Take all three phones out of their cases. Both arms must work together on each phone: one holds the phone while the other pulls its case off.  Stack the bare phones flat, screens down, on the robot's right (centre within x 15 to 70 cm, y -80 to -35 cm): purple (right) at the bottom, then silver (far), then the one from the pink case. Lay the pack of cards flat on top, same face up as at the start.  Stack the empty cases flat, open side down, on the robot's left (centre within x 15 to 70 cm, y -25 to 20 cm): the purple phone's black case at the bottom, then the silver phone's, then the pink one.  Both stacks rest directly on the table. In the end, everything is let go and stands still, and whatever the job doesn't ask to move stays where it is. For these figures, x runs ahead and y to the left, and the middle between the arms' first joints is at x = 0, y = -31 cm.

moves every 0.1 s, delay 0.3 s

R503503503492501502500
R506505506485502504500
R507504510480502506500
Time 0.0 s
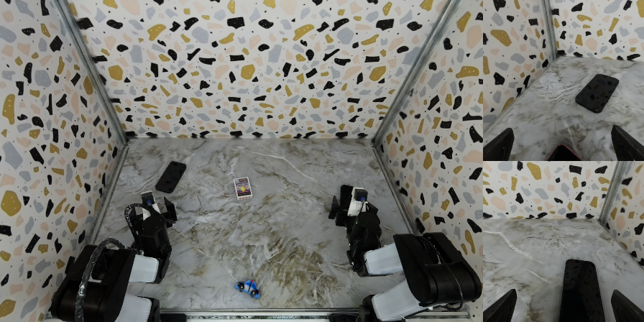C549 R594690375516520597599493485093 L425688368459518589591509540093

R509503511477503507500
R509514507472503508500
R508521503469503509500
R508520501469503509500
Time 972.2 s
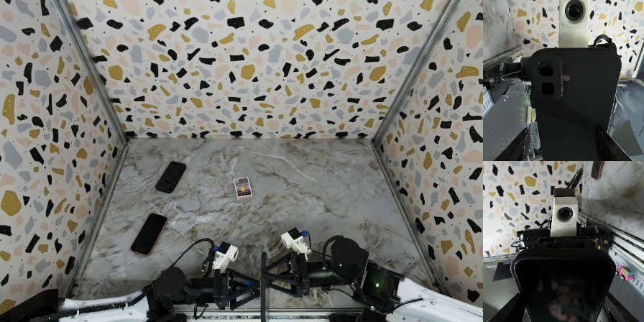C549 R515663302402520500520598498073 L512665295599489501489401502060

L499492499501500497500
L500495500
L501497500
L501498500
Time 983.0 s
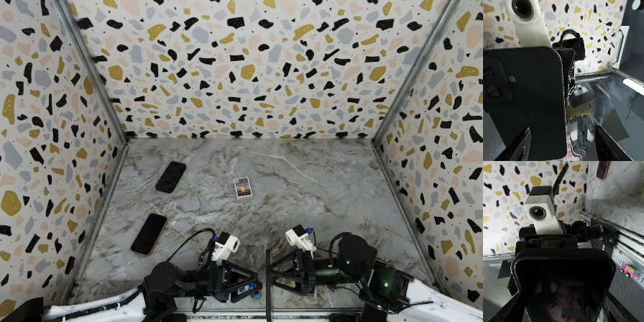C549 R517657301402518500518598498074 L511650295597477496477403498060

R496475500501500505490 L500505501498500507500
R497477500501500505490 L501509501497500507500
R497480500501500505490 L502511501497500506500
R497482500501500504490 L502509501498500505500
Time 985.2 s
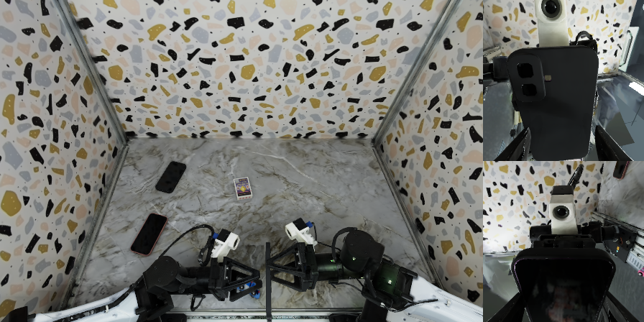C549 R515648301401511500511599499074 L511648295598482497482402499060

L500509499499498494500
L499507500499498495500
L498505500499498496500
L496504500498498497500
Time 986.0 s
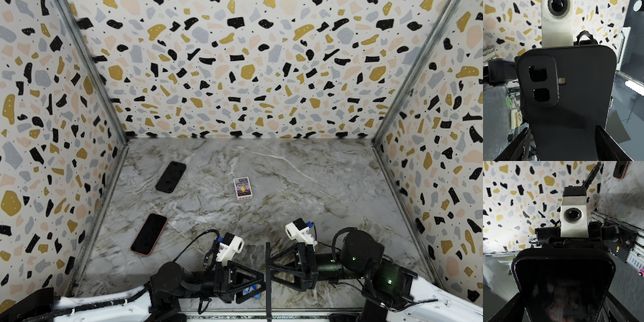C549 R515648301401511500511599499074 L514651295597477497477403498060

L499505500
L500502500
hold
hold
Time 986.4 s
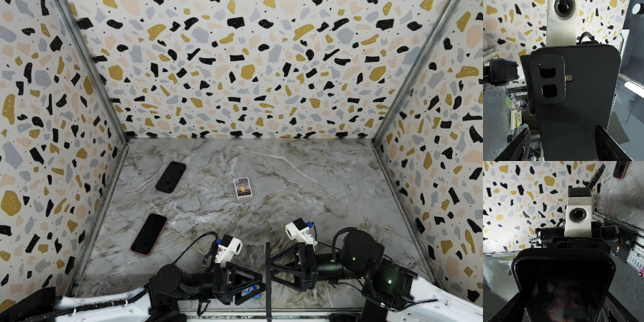C549 R515648301401511500511599499074 L513653295597477499477403500060

hold
hold
L500502500501501501500
L500503500
L500503500
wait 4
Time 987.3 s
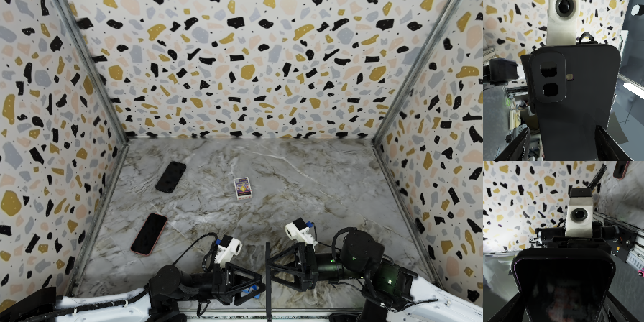C549 R515648301401511500511599499074 L513653295597476499476403500060

L501498500
L503498500
L505497500501500501500
L507495500
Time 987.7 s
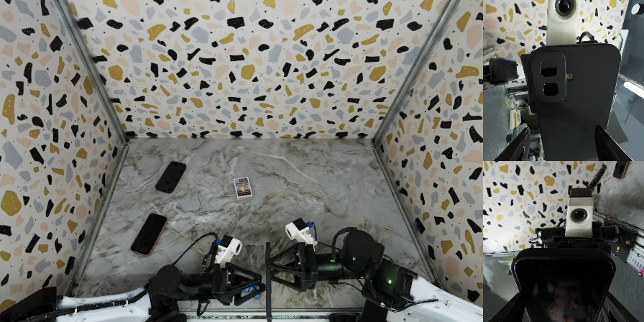C549 R515648301401511500511599499074 L513653295597476498476403500060

L507491500
L508490500
L507486500502500498500
L506487500502500498500
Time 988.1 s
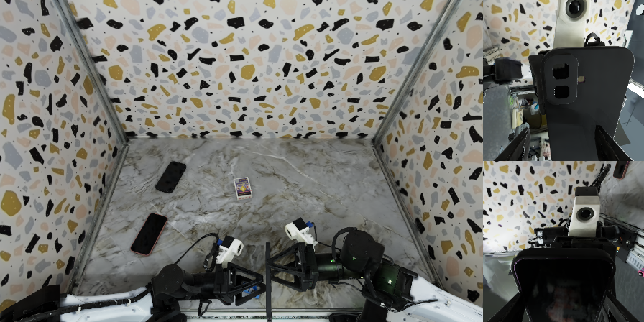C549 R515648301401511500511599499074 L514655295598479499479402501060

L504487501502499498500
L503487500503499497500
L503486500503499497500
L503486501502499497500
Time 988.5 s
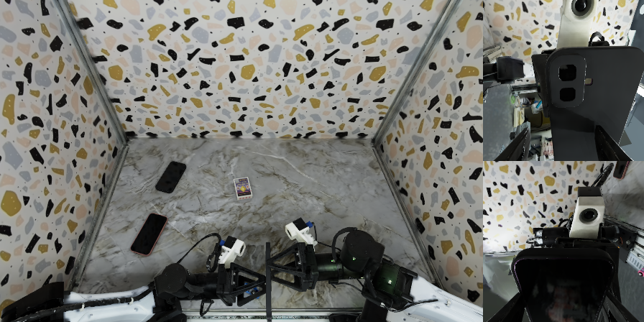C549 R515648301401511500511599499074 L515656295598480498480402501060

L502489501
L501495501
L501499501
hold
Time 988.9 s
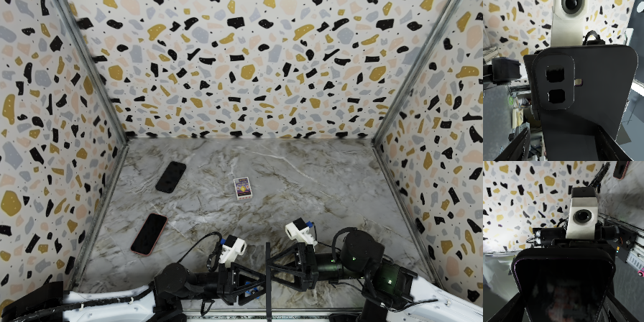C549 R515648301401511500511599499074 L516653295598478498478402500060

hold
hold
hold
hold
L501500501
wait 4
R500503500 L501499501
R500504500 L501497500
R500506500 L500496500
R500509500 L500497500
R500511501 L500497501
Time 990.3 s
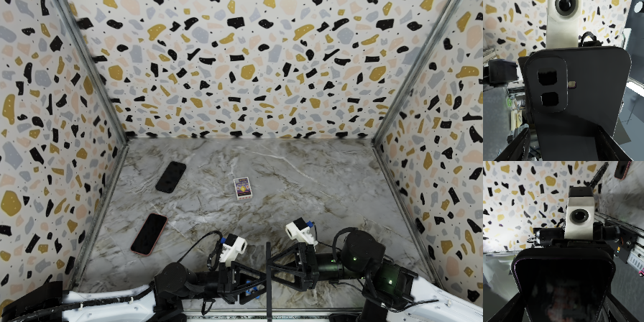C549 R516648301401510500510599499074 L516652295597477498477403499060

R500512501498500497490 L499497500
R499513500498500497490 L499497500
R499514500497500497490 L499497500
R499514500498500497490 L499496500
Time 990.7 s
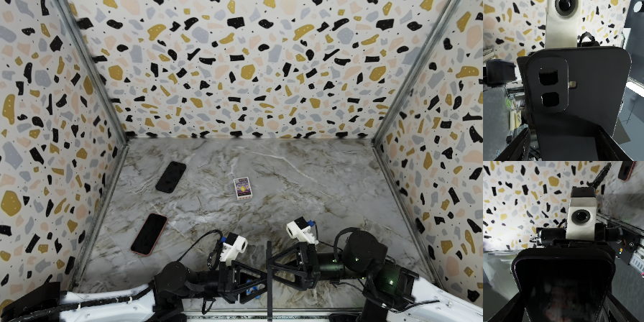C549 R516646301400508500508600500074 L516650295597477498477403499060

R500514501497500496490 L499495500
R500515500497500496490 L499496500
R500514500497500496490 L499496500
R500512499498500497490 L499495500
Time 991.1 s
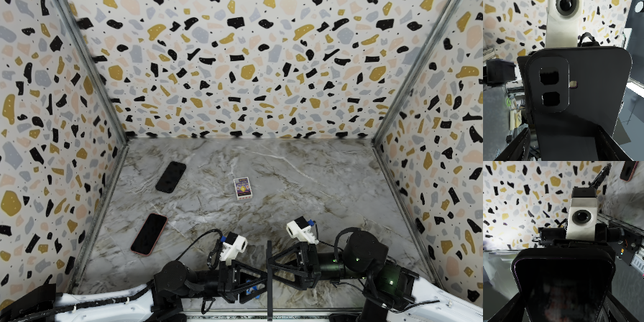C549 R516646301400508500508600501074 L516650295598478498478402499060

R500510500498500497490 L499493500
R500509500498500497490 L499493500
R500508500498500497490 L498492500
R500508500498500497490 L498492501
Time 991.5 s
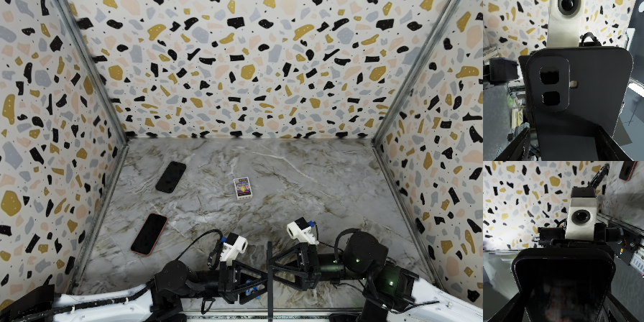C549 R516647301400508500508600501074 L516651295598480497480402500060

R499508501498500497490 L498492501
R500508501498500497490 L498492500
R500508501498500497490 L499492500
R499507500498500497490 L499492500
R499507500498500497490 L499492500
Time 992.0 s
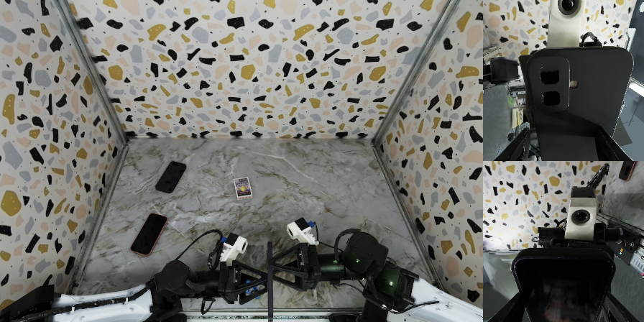C549 R516647301400508500508600501074 L516651295598480497480402500060

R499507500 L499492501
R500506501 L499493501
R500506501 L499493500
R500506501 L499495500
R500505500 L499495500
R500504500 L499496500
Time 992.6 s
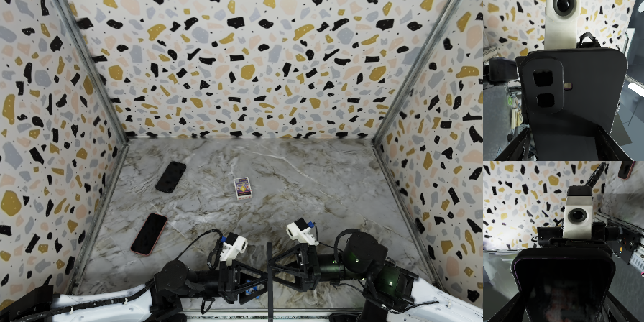C549 R516647301400508500508600500074 L516650295598480498480402500060

R500503500 L499496499
R500503501 L499496500
R500503501 L499496500
R500503501 L499496500
R500503500 L499496499
R500503501 L499496499
R500503501 L499496499
R500503501 L499496500
R500503500 L499496500
R499503500 L500496500
R499503501 L500496499
R499503501 L500496499
R499503501 L500496500
R499503501 L500496501
R499503501 L500496501
R499503501 L500496500
R499503501 L500496500
R499503501 L500496500
R499503501 L500496500
R499503501 L500496500
R499503501 L500496501
R499503501 L500496501
R499503501 L500496500
R499503501 L500496500
R499504501 L500495500
R500505501 L499495501
R500505501 L499494501
R500506501 L499493500
R500506500 L499493499
R500506500 L499493499
R500506501 L499493500
R500506501 L499493500
R500506501 L499493500
R500506500 L499494499
